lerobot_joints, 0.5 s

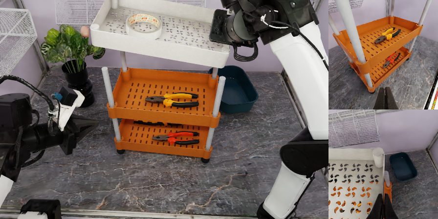R joints 38 95 136 -82 33 32, 333 -165 443, 84 -4 -54, -12 -98 -12, 2. L joints -3 30 43 -41 44 20, 182 175 266, 59 -73 -34, -77 -63 0, 0. Camera -249 -4 768, 69 -1 -72, 0 -100 1
{"right_j1.pos": 37.9, "right_j2.pos": 94.6, "right_j3.pos": 136.4, "right_j4.pos": -81.8, "right_j5.pos": 33.0, "right_j6.pos": 32.1, "right_grip.pos": 2, "left_j1.pos": -2.7, "left_j2.pos": 30.1, "left_j3.pos": 43.2, "left_j4.pos": -40.5, "left_j5.pos": 44.5, "left_j6.pos": 20.1, "left_grip.pos": 0}

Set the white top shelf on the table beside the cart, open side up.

{"right_j1.pos": 29.3, "right_j2.pos": 79.3, "right_j3.pos": 127.4, "right_j4.pos": -88.4, "right_j5.pos": 32.5, "right_j6.pos": 32.8, "right_grip.pos": 0, "left_j1.pos": -2.7, "left_j2.pos": 30.1, "left_j3.pos": 43.2, "left_j4.pos": -40.5, "left_j5.pos": 44.5, "left_j6.pos": 20.1, "left_grip.pos": 0}
